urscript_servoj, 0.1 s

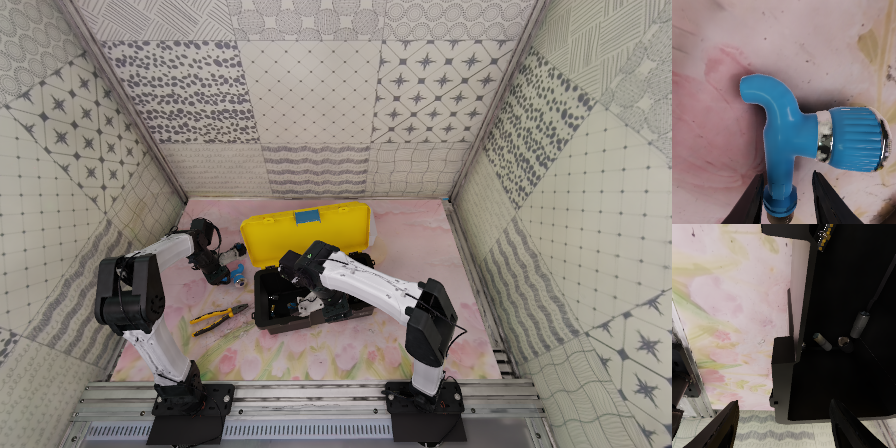R joints 58 103 94 -91 15 -43, 192 -87 165, 11 -28 -95, 98 20 6, 66. L joints 4 108 71 -49 7 56, 349 306 29, 8 -13 -99, -79 -61 2, 37. Camera -120 -70 884, 63 -1 -77, -1 -100 0
servoj([1.0059, 1.7933, 1.6373, -1.5901, 0.2661, -0.7540]) # right
rq_move(72) # right
servoj([0.0621, 1.8866, 1.2350, -0.8467, 0.1154, 0.9736]) # left
rq_move(153) # left

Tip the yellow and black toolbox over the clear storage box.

rq_move(71) # right
servoj([0.0675, 1.7461, 1.2668, -0.9556, 0.1429, 0.8813]) # left
rq_move(151) # left
